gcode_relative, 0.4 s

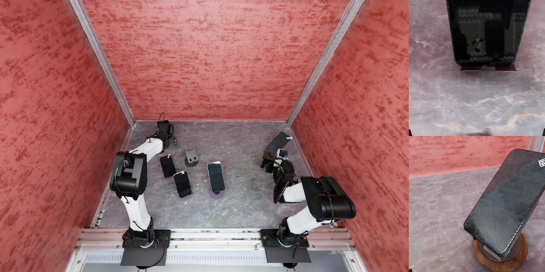R 367 -331 106, 95 -16 -26, -17 -98 -3, 95. L 468 284 91, 56 17 -81, 25 -97 -4, 94. Camera -118 59 877, 64 -1 -77, 0 -100 1

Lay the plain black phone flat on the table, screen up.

T2 G91 G1 X21.6 Y1.7 Z11.4 A1.6 B-4.7 C-1.3 S95.1
